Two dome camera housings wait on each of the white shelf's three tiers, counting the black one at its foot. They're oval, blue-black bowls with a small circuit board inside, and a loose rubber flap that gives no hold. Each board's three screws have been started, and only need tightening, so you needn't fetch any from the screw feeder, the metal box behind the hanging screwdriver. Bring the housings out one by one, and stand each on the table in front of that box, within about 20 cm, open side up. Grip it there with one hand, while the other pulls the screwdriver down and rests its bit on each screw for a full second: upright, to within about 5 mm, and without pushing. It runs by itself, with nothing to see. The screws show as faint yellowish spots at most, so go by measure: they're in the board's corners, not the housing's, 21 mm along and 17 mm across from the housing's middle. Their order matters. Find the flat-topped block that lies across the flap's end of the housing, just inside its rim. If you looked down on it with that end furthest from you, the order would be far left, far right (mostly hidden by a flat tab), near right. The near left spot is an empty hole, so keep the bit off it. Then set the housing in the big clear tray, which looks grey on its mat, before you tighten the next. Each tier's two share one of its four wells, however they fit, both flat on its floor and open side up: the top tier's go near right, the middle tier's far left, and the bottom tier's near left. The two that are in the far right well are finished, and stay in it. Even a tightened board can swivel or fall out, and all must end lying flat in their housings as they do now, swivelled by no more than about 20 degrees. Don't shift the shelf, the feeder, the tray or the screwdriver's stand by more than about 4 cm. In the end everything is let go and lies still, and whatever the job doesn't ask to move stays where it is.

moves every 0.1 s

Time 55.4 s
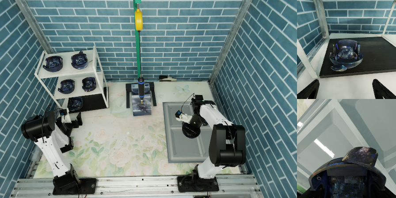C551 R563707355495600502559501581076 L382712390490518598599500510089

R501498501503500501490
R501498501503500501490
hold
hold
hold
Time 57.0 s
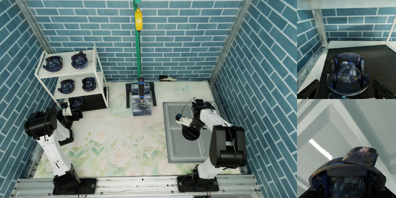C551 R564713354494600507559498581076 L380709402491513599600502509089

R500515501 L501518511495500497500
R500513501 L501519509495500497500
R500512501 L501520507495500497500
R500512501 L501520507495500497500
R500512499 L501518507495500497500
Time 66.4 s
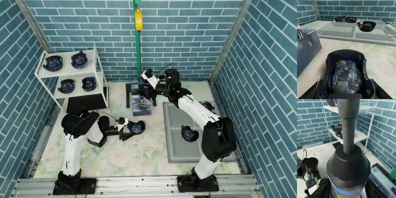C551 R489650389411528535536500593056 L483716364596517523523499403076

R500499501500500500481 L503505497500503500490
R500500500500500500481 L503505497499503500490
R500501500499500500490 L503506497499503501490
R500502500 L503506497499503501490
L502506496498503501490
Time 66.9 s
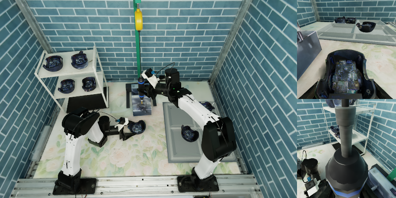C551 R489649389411527535537500593038 L484716365596516522522501403076

L501507496498502501490
R500501499500500499482 L500506497
R500501499500500500482 L500503499
R500501499500500500488 L500502499
R500501499500500500488 L500502499
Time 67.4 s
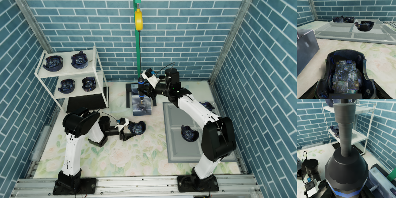C551 R489649389411527536537500593033 L484717364597516520521500402076

R500501499500500500488 L499502499
L499502499
L499502499
L499502499
L499502499
L499502499
L499502499
L499502499
L499502500
L499502499
L500502499
L500502500
L500502499
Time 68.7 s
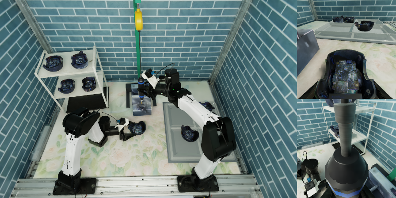C551 R489650389411527535537500593033 L484717364597516520521500402076

L500502499
L500502499
L499502499
L499502500
L500502500
hold
R497504491
R494508482
R489513471501500501490
R487512466503500502490
R488508470505500503490
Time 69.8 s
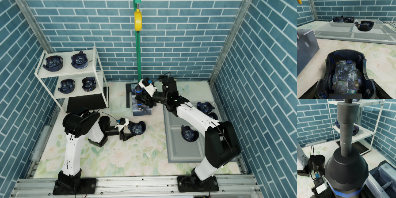C551 R485657379410528534535501593033 L484717364597517520521500402076

R488507472505501503490
R488507473505502504490
R487508472505502504490
R488512474505502504490
R490514479505502503490
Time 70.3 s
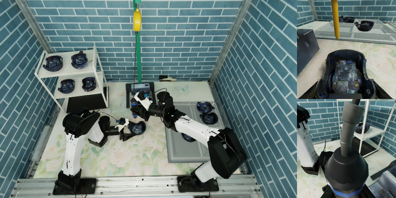C551 R480664366410525534535500594033 L484717364597517520521500402076

R492514484504502503490
R494514490504502502490
R496511495504501502490
R498510498503501502490
R497510499
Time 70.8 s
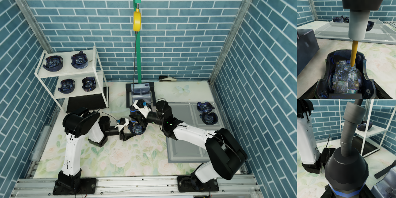C551 R479669361410522537537497593033 L484717364597517520521500402076

R497512499
R496514499
R497516500
R497516500
R497517499
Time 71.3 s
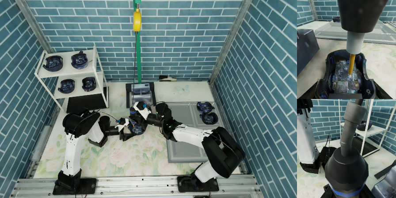C551 R479672361410521538538497592033 L484717364597517520521500402076

R497514499
R498512499
R498509499
R498509499
R498509499
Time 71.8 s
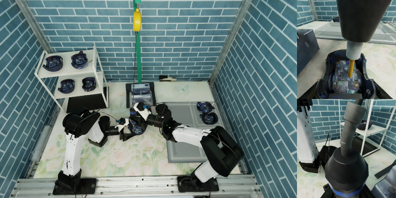C551 R479673361410520538538497592033 L484717364597517520521500402076

R498509499
R498508499
R498506499
R499504499
R500502499
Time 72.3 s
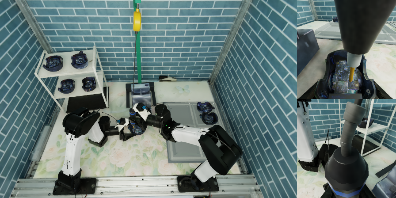C551 R478675361410522537538497593033 L484717364597517520521500402076

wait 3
R500504499
R500508499499499499490
R500510499
R500508499
R500504500
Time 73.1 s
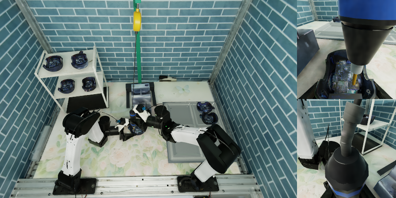C551 R478678361410523536537498593033 L484717364597517520521500402076

R500500500
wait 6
R501502500499500499490
R501505500498500498490
R502508499497500497490
R502510499496500496490
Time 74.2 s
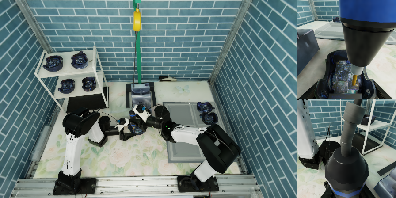C551 R478678361410523536536498593033 L484717364597517520521500402076

R502510499496500496490
R502508499496500497490
R502506500497501498490
R501505500498501498490
R501504500498501498490
R501504500498501498490
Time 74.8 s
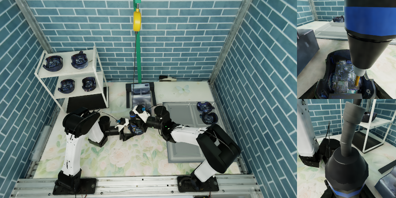C551 R478680360410525535536499593033 L484717364597517520521500402076

R501504500
R501502501
R501502501
R501502501
R501502501
R501502500
R501502500
R501502500
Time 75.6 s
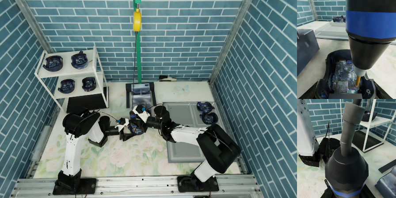C551 R478680360410526535536499593033 L484717364597517520521500402076

R501502500
R501502499
hold
hold
hold
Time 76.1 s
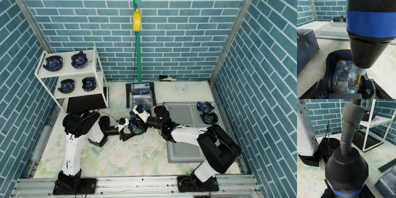C551 R479680360410527535537499593033 L484717364596517520521500402076

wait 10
R498490502504500504490
R496479504508500507490
R496481511508500507490
R495482517507500506490
R494482521507500506490
R494483522506499505490
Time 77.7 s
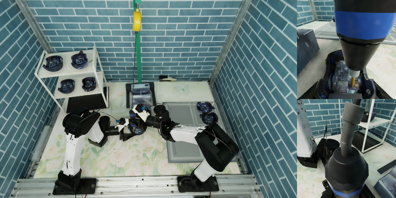C551 R478680362410525536537499593033 L484717364596517520521500402076

R495484521506499504490
R496485519505499504490
R495485517505499504490
R496486515505499504490
R497488513504499503490
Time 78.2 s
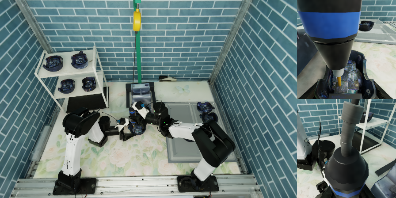C551 R477680366410525536537499593033 L484717364596517520521500402076

R497490510503499502490
R497490509503499502490
R498490509504499503490
R498490508504499503490
R498490508504499503490
R498490508504500503490
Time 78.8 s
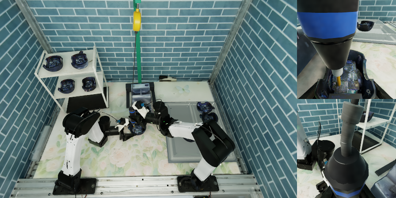C551 R477680367410526535537500593033 L484717364596517520521500402076

R498490508504500503490
R498490508504500503490
R498490506504500503490
R498490504504500502490
R498490502503500502490
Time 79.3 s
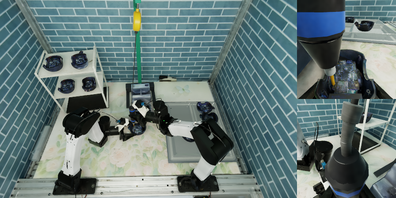C551 R477680368410525536537499593033 L484717364596517520521500402076

R498491501503499502490
R499492501502500502490
R499494500
R499496500
R500497500
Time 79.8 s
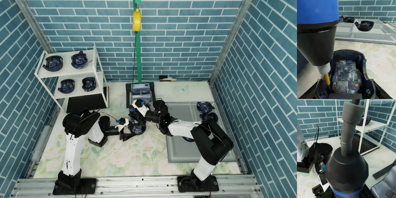C551 R477678369410523536537497593033 L484717364596517520521500402076

R500497500
hold
hold
R501500499
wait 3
R501504498498500499490
R502506498497500498490
R502509497496500497490
R503511497495500496490
R503510497495500497490
R502508497496500497490
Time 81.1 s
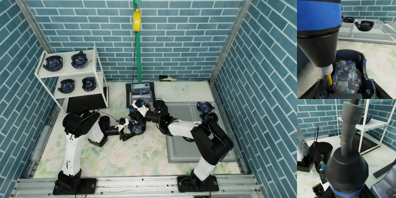C551 R477679369410524536537498593033 L484717364596517520521500402076

R502506497497500498490
R502506498497500498490
R502505498497500498490
R501504498
R501502498
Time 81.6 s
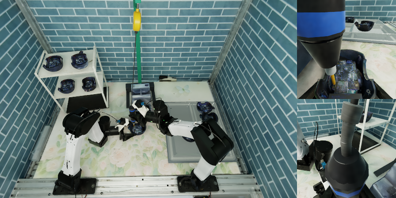C551 R477680368410526536537499593033 L484717364596517520521500402076

R501502499
R501502499
R500502500
R500502500
R500502500
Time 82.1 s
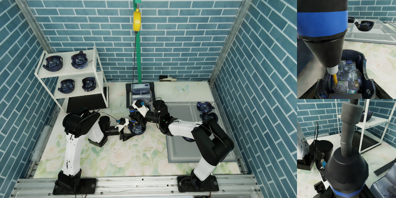C551 R477680368410527535537500593033 L484717364596517520521500402076

R500502500
R500502500
R500502500
R500502500
R500502500
R500502499
R500502500
R500502500
R500502500
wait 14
R499491502504500503490
R497480504509500507490
R504481506509500506490
R512483507508500505490
R518486506506500504490
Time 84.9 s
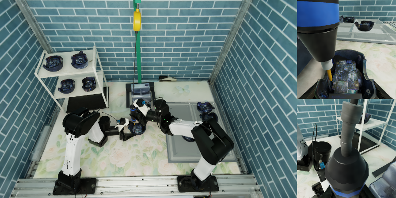C551 R479679370410525536537499593033 L484717364596517520521500402076

R518487504506499503490
R514485500507499503490
R510483498507498503490
R509483498507498503490
R509484499507499502490
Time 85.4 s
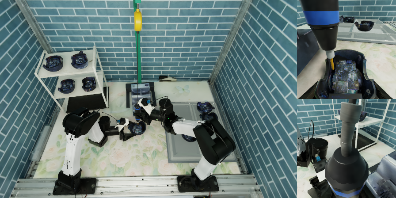C551 R484680372410525536537500593033 L484717364596517520521500402076

R510485499506499502490
R508486498506499502490
R506487497505499501490
R504489496505499501490
R503489496505500501490
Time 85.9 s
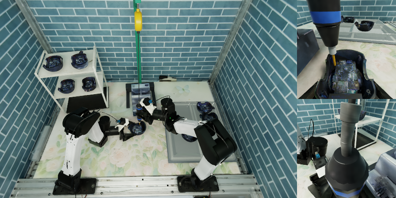C551 R486681372410525535536501593033 L484717364596517520521500402076

R502488497505500501490
R502487498505500502490
R502487498506500502490
R502486498506500502490
R502486498506500502490
